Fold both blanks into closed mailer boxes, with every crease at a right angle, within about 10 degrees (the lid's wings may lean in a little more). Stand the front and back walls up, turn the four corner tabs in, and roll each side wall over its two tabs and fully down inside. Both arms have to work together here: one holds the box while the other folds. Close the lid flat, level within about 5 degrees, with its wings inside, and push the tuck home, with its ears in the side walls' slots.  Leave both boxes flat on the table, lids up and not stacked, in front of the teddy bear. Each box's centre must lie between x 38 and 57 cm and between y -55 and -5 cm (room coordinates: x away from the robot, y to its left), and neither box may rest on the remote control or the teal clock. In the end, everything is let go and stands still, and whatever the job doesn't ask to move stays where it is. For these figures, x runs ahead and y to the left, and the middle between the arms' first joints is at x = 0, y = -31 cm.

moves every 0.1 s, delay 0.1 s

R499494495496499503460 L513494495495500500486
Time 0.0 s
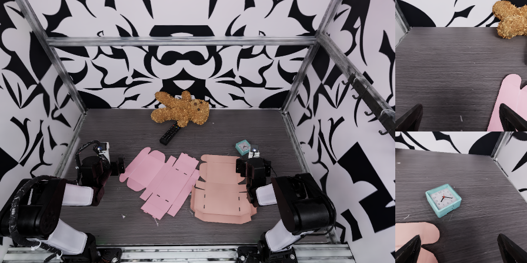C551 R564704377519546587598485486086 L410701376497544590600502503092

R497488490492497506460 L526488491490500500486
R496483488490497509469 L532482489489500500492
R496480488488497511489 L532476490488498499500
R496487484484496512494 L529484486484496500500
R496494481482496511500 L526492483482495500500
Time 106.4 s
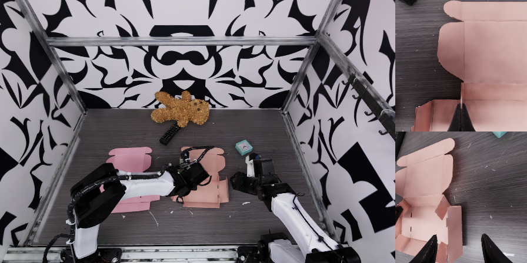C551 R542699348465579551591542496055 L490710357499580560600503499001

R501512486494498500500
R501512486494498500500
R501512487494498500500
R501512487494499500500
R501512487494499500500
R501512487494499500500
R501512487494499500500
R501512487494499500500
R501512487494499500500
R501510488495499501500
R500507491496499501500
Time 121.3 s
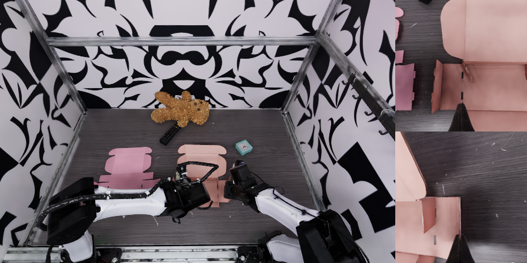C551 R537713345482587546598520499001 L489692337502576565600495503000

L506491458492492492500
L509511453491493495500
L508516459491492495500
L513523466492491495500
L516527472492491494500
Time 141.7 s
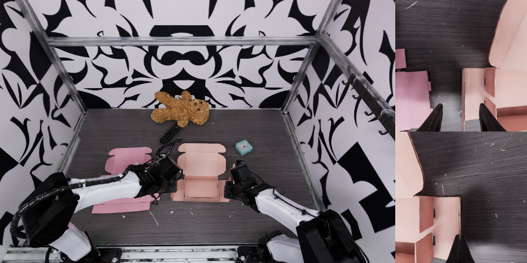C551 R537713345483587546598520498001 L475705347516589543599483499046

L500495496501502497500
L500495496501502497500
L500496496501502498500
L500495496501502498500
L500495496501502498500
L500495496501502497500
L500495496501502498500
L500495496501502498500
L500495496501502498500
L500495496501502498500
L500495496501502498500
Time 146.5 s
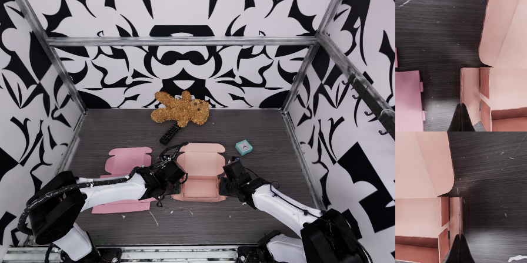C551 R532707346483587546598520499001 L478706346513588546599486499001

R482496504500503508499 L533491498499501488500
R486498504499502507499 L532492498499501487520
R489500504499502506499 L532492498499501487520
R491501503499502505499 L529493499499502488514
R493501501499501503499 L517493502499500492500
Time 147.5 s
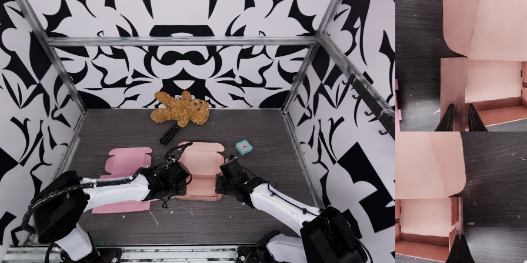C551 R528705347478586547597526497001 L485706344521588543597478497020

R496501500 L495452484501499496500
R496501500 L497460489501498496500
R497501500 L496475494
R498501500 L490490509499497494481
L485496519499498490481
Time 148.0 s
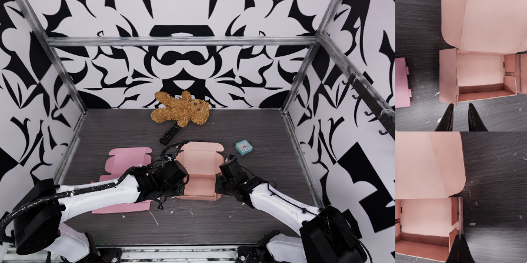C551 R527705347478585547596527497001 L483696341525587543596473498004

L483496524500498486494
L489494519501500487500
L502495510503503489500
L509498505503504492500
L509501502503503494500
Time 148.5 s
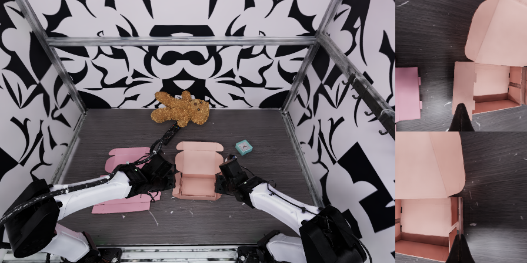C551 R527705347478585547596527497001 L478699346532585542593464501000

L507499503503502495500
R500501498 L505501503502502496500
R500501498 L504503503502502497500
R500501498 L504505502
R500501498 L504507502
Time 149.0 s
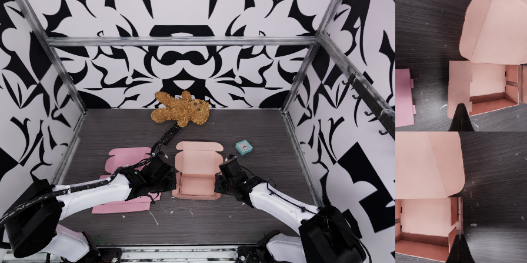C551 R527705347477585547596527497001 L479700346535583543592462499000

L504508502
L503506502
L502502502
L502500502
L502499502
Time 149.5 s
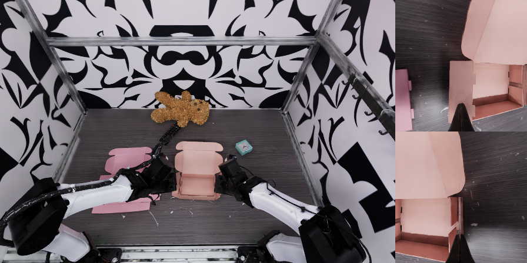C551 R527705347477585547596527497001 L479702346535583543592462499000

L502500501
L502500501
hold
hold
hold
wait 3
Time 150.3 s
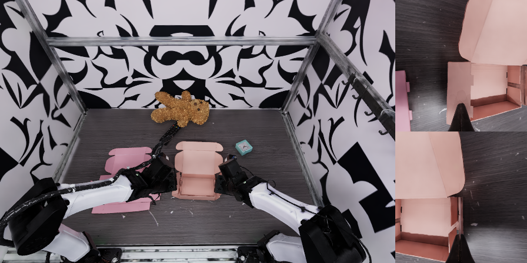C551 R527705347478585547596527497001 L480702346536583544592461499000

hold
hold
hold
L491501502500500497500
L483503503499500494500
L476503504499500492500
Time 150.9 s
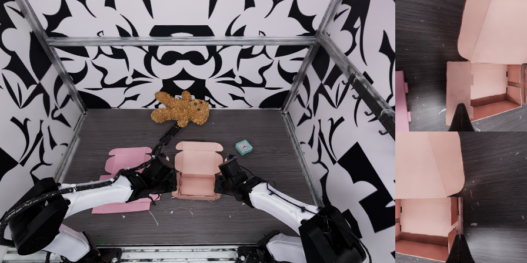C551 R527705347478586547596527497001 L477705346536583542592460499000

L478495506501501489500
L491496506504502489500
L501505504504503491500
L506514503504503494500
L506519504503502496500
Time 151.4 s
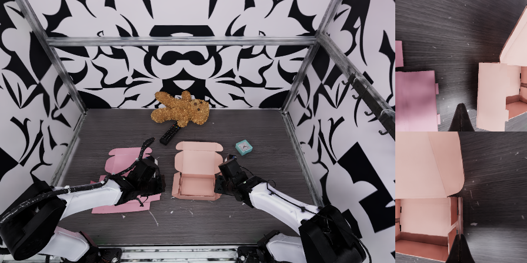C551 R527705347478586546596527497001 L470712346542581541589454500000

L506512505503501497500
L506501506503500497500
L513493507504500496500
L519493505503500497500
L523496504502500498500
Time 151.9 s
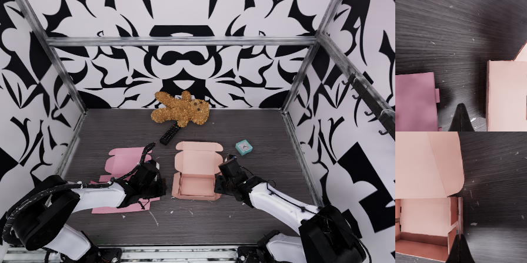C551 R527705347478586546596527497001 L472716346543580541588453498000

L527495504502499498500
L523490509503497497500
L519487511503496497500
L515487511503495497500
L515488510503496497500
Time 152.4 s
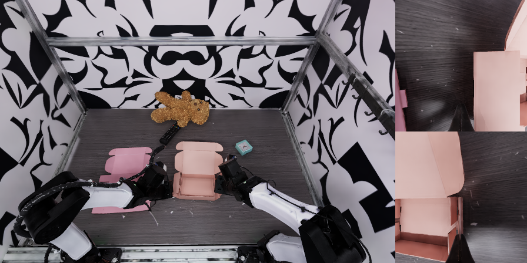C551 R527705347478586546596527497001 L478716345544580540588453496000

L515490508502496498500
L515489508502497498500
L515488508502497498500
L514489508502497498500
L511491507501496499500
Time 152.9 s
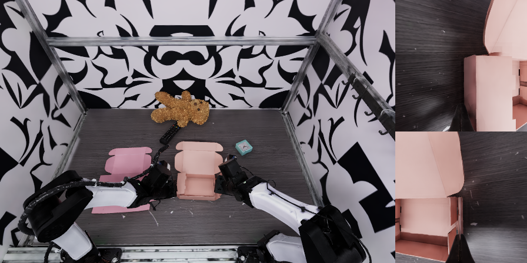C551 R527705347478586546596527497001 L482715346545579541588452496000

L510493506501496499500
L511492506501496499500
L510492505501497499500
L508492505501497499500
L508491505
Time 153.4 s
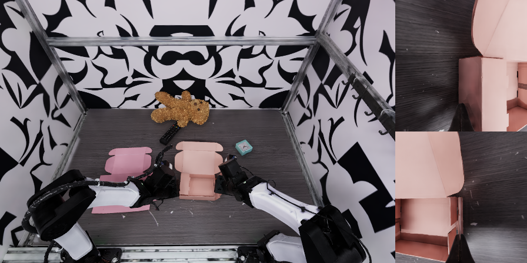C551 R527705347478586546596527497001 L483715346544580542588453497000

L508491505
L508491505
L508491505
L508491505
L508491505501499497500
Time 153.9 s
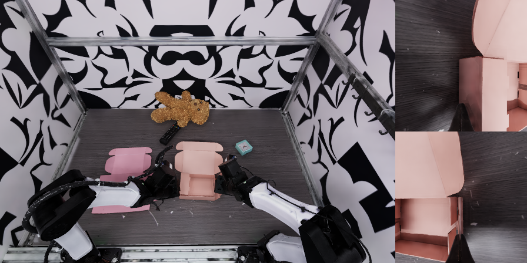C551 R527705347478586546596527497001 L483715346542580542589454498000

L507492505501499497500
L507493504501500496500
L507493504501500497500
L507493504502501497500
L507493504502501497500
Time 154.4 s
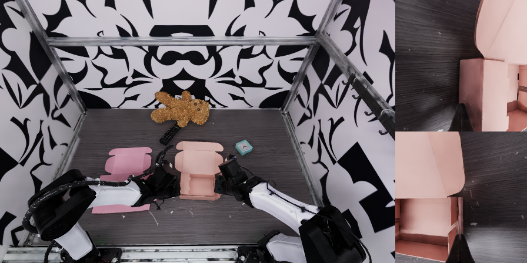C551 R527705347478586546596527497001 L484715346541581542589455500000

L507493504502501496500
L507493504502501496500
L507493504502501496500
L506493504502500497500
L506493504502500497500
L506493504502500497500
L507493503502501496500
L507493503502501496500
L507493503502501496500
L507493504502501496500
L507493504502501496500
L506493504502501497500
L506493504502500497500
L498488504502500499500
L490482505502500501500
L492476505503500503500
L495470503504500504500
L496472503504500506500
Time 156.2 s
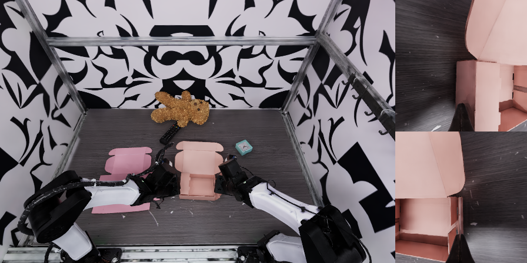C551 R527705347478586546596527497001 L484709347542580543589454499000

L494475502504499509500
L498486498502500508514
L501494497502500507512
L505499497501500505509
L513500497
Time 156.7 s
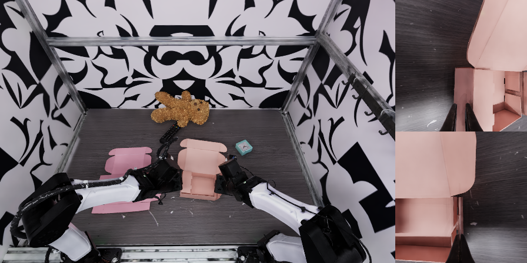C551 R527705347478586546596527496001 L485704349535581548592461499013

L511509497500501503512
L508517496501501503512
L505519496501501503529
R501502500 L503517497503501503522
R501502500 L503516497503501502512
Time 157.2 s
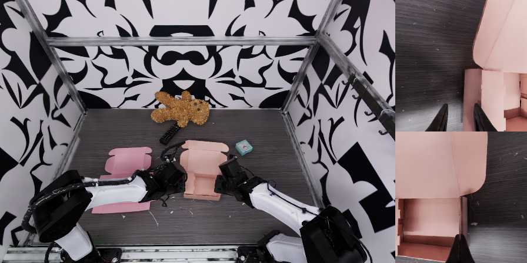C551 R527705347478585547596527496001 L484709349525583550596470501045

R499502499 L505514496504502501500
R499502500 L505515497503502501506
R499502500 L506516497502503501506
R499502500 L507514496500503500500
R499502500 L508514494499504499500
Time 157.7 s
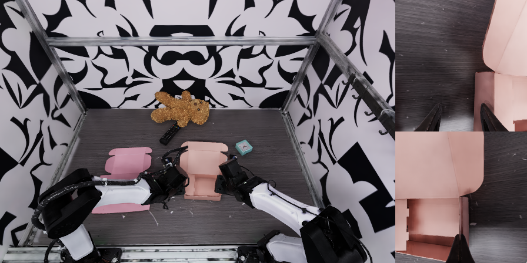C551 R527705347478585547596527496001 L483713350520582554597475502049

R499502500 L509515493499505499500
R499502500 L509516492499505499500
R499502500 L509515492498505499500
R499502500 L510512490498506502473
R498502499 L510510489499506505473
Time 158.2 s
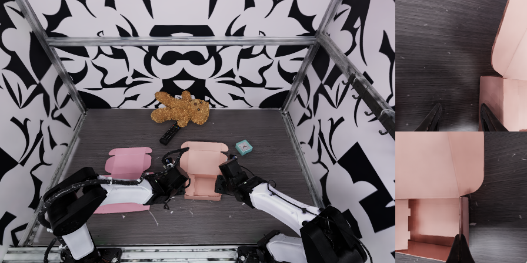C551 R527705347478585547596527496001 L483715351519581555597476502038

R498502499 L507507490499505510485
R498502500 L500503495501502513500
R498502500 L500502495501503515500
R498502499 L501502495501503515500
R498502499 L501502495501503514500
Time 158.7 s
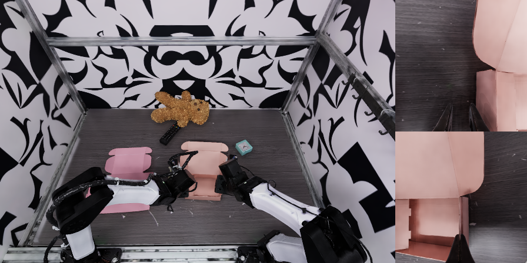C551 R527705347478585547596526496001 L484715350508582556599490500023

R498502500 L502502494501502514500
R498502499 L503503494500502510500
R498502499 L504505494499503506500
R498502499 L504506494499503502500
R498502500 L505506494498503500500
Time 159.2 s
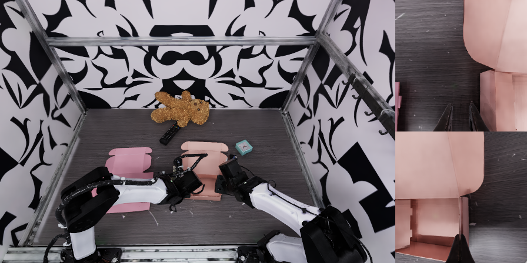C551 R527705347478585547596526496001 L484714350498581558600502500022

R498502500 L505506494498503500500
R498502499 L505506494498503500500
R498502499 L505506494498503500500
R498502500 L505506494498503500500
R498502499 L505506494498503500500
R498502500 L499493494496503496500
R498502500 L493479494494504492500
R498502499 L494473494493504490518
R498502499 L495469495495503489518
R498502500 L493476497495501491510
R498502500 L493482496495501492500
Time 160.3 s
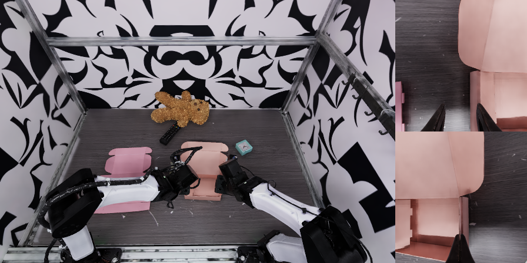C551 R527705347478585547596526496001 L486705349512583555599488496040

R498502500 L490490495496501497500
R498502500 L487494497
R498502500 L489500498498499500511
R498502500 L493505499498499499511
R498502500 L496506500498499498506
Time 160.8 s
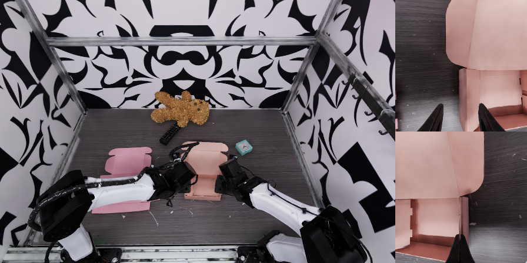C551 R527705347478585547596526496001 L489703348519583552598481494050

R498502500 L497508500499498498500
R499502500 L495511499498498499500
L494514499498497499500
L493516499497497500500
L493517499497498500500
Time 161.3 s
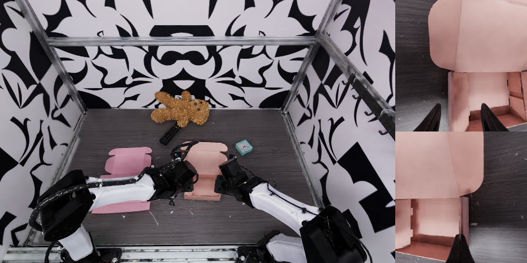C551 R527705347478585547596527497001 L492702349525581553596474494050

L493515499497498501500
L490513498498498502500
L488512498498497503500
L487511498498497503500
L486512498498498504500
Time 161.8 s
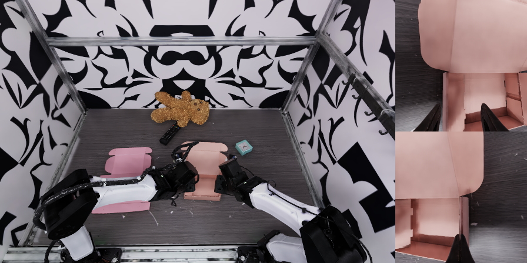C551 R527705347477585547596527497001 L494703350528580553595471494050

L485512497498498504500
L485512497498498505500
L485512497497498505500
L485511497497498505500
L485511497498498505500
L485511497498498505500
L485511497498498505500
L485512497498498505500
L485511497498498505500
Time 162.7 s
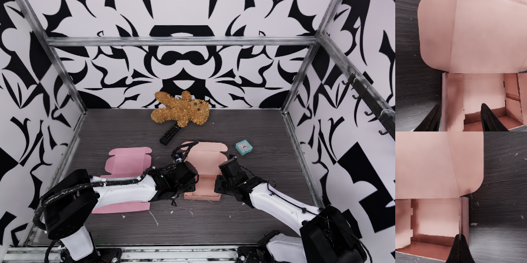C551 R527705347477585547596527497001 L494704349528581552595471495050

L487510498498498504500
L488508499498498504500
L488508499498498504500
L488508499498498504500
L488508499498498504500
L488508499498498504500
L489508498498499504500
L491506498499499503500
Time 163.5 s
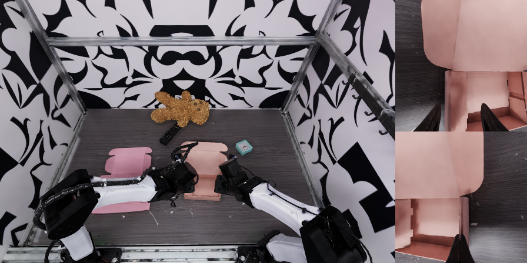C551 R527705347477585547596527497001 L493705348526582551596472495050

L493504500
L495502501
L496501501
L497500502
L497500502
L495503502
L494507503500498502500
L493510503500498502500
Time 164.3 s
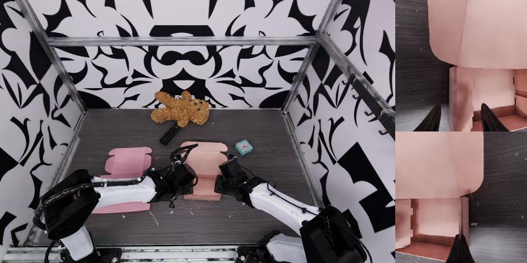C551 R527705347477585547596527497001 L491707348525583550596474495050

L494510505501498502500
L495511505502498502500
L498511506502498502500
L499511506503498503500
L500509506503499503500
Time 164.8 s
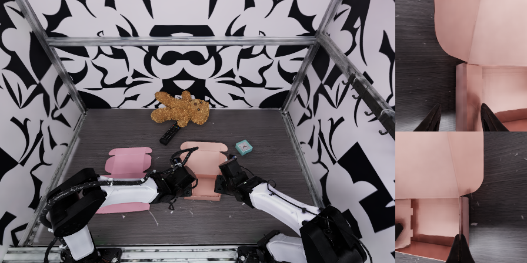C551 R527705347477585547596527497001 L490713347521585549597478497050

L500505506503499502500
L501503507503499501500
L501504506503499501500
L501505506503499502500
L501502506504499504470
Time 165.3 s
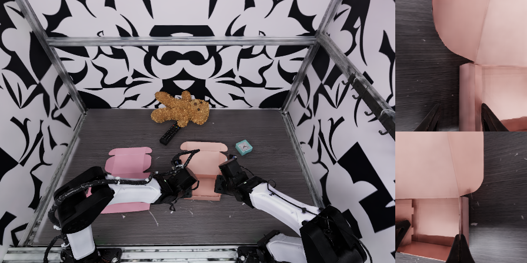C551 R527705347477585547596527497001 L489716348519585549598480497050

L501499506505499507470
L502495506506499508484
L502493505506499510500
R501502499 L500493505506499511500
L499493504506499512500
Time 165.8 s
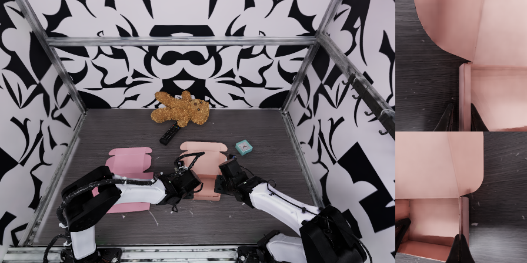C551 R526705347477585547596528497001 L490717348512585552599488497021

L498494504506499512500
R501502499 L497494504506499513500
R501502500 L496494504505499510500
R501502499 L496495504504499507500
R501502499 L496495503503499505500
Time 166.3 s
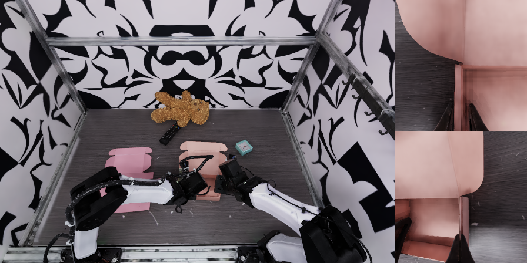C551 R526705347477585547596528497001 L490717348503584555600499497021

R501502499 L497495503502499504500
R501502499 L499495503502500503500
R501502499 L500495503502500502500
R501502500 L500495504503500502500
R501502499 L500495503503500502500
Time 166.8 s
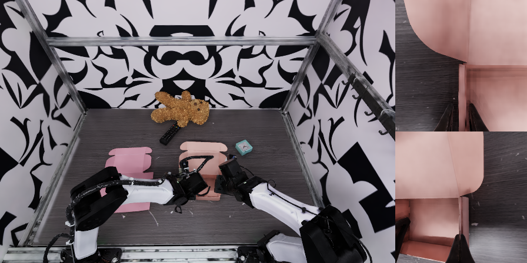C551 R526705347477585547596528497001 L490717348502584555600500497021

R501502499 L500495503503500502500
R501502499 L500495503502500502500
R501502499 L500495503502500502500
R501502499 L500495503502499502500
L500495503502499502500
R501502499 L500495503503500502500
R501502499 L500495504503500502500
L500495504503500502500
R501502499 L500495504503500502500
R501501500 L500495504503500502500
R501502500 L500495504503499502500
R501502499 L501496503
R501502499 L501497502
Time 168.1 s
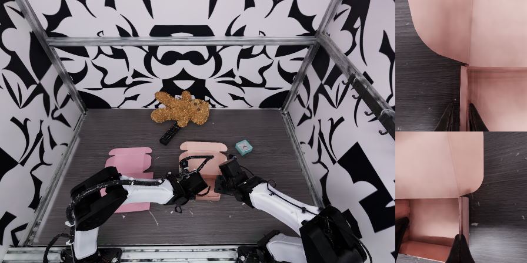C551 R526705347477585547596528497001 L490716349501583556600501497021

R501502499 L501497501
R501502499 L501498501
R501502500 L501498501
R501502499 L501498501
R501502499 L500498500500500500480
R501502499 L500497500500500500480
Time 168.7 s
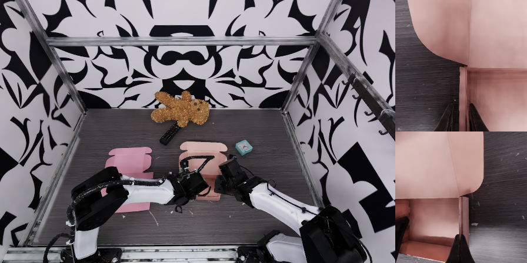C551 R526705347477585547596528497001 L490716349500583556600502497008

R502502499 L500498500500500500493
R502502499 L499498500
R502502499 L499498500
R502502499 L499498500
R502502499499501499519 L499499500
R502502499499501499519 L499500500
R505490494500501499514
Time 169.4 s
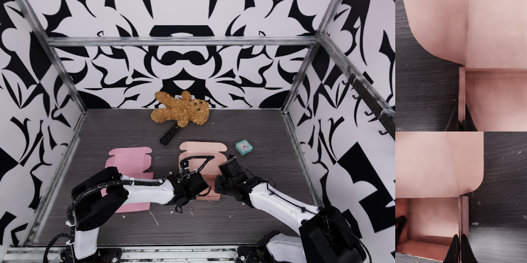C551 R526707345477587543596527497019 L490716349500583556600502497005

R507470494504502500500
R508456493506502501500
R508449493507502501500
R505458500507502501500
R503471504506503501500
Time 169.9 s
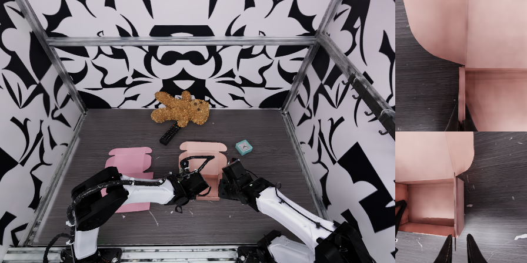C551 R529699338476588541596527498019 L490716349500583556600502497005

R510484518506503506481
R515486530507504511481
R518486538508503513494
R512487536510500512500
R501492527510497509500
